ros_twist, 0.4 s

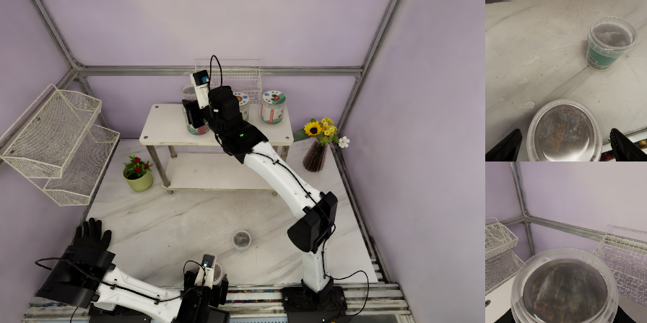R 454 67 463, 82 56 -9, 56 -83 0, 57. L 68 26 66, 73 -19 -65, -26 -97 0, 85. Camera -133 -60 885, 64 -2 -77, -2 -100 1

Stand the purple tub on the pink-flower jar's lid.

right_twist: {linear: {x: -0.001, y: -0.001, z: 0.000}, angular: {x: 0.00, y: 0.00, z: 0.00}}
right_gripper: {position: 0.055}
left_twist: {linear: {x: 0.000, y: 0.000, z: -0.001}, angular: {x: 0.00, y: 0.00, z: 0.00}}
left_gripper: {position: 0.085}
